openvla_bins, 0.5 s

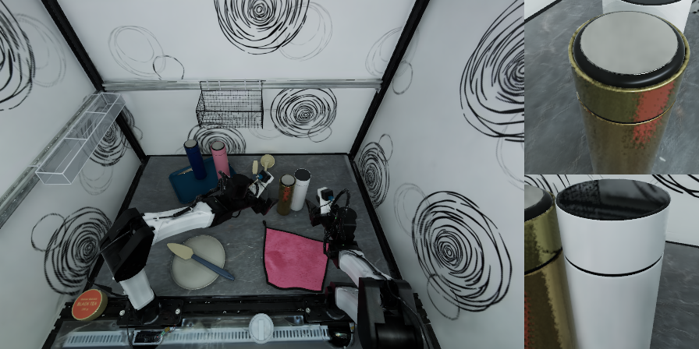R 193 98 842, -36 -58 73, 93 -28 23, 42. L 25 71 835, 72 -14 68, 60 62 -51, 83. Camera 881, 0 -65 -76

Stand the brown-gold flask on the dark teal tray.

128 128 129 128 128 128 116 128 128 128 128 128 128 229
